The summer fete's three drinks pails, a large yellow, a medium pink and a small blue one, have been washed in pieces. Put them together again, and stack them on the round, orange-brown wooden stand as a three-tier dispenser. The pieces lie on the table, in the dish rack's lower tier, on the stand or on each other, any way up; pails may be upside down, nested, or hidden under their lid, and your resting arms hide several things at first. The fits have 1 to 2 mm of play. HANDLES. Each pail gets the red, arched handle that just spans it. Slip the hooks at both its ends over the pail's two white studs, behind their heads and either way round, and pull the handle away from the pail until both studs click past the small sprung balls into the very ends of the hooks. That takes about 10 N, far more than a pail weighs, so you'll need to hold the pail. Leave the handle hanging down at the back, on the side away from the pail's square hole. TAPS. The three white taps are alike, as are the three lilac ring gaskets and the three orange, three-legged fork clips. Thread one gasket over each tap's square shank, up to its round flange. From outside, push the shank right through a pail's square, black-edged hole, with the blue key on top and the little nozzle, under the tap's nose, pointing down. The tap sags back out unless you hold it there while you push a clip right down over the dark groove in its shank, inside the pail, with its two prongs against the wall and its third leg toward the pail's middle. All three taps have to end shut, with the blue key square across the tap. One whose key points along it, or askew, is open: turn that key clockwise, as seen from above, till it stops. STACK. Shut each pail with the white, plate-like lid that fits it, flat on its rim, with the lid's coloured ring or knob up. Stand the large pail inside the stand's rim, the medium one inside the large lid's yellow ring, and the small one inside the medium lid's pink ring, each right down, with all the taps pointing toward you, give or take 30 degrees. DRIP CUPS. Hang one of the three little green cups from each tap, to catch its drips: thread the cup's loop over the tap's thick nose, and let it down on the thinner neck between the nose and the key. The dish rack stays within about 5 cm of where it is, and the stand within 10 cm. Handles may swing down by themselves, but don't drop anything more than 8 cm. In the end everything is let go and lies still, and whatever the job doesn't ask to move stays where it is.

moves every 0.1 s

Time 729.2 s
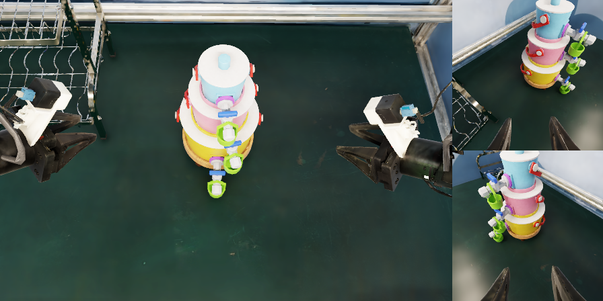C565 R556656331426546548555500584046 L451654331568547556564500423040

R497497498501498503500
hold
hold
hold
hold
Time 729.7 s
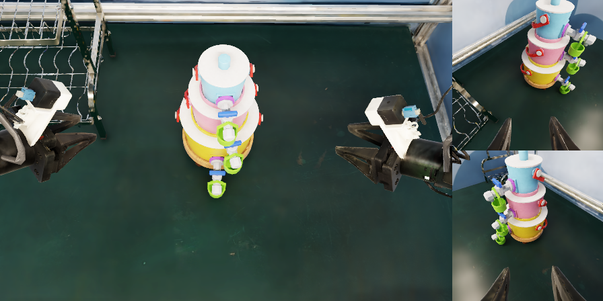C565 R556655330423543548553500585046 L451654331568547556564500423040

hold
hold
hold
hold
hold
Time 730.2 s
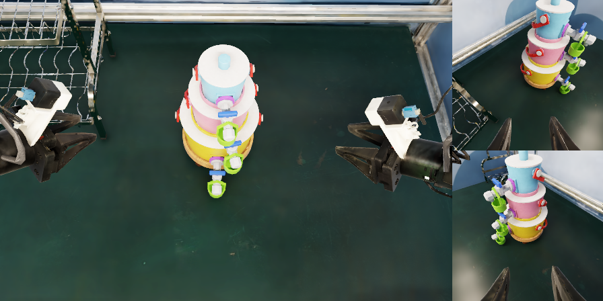C565 R556655330423543548553500585046 L451654331568547556564500423040

hold
hold
hold
hold
hold
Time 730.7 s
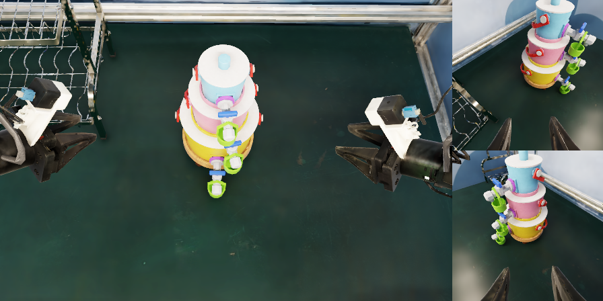C565 R556655330423543548553500585046 L451654331568547556564500423040

done
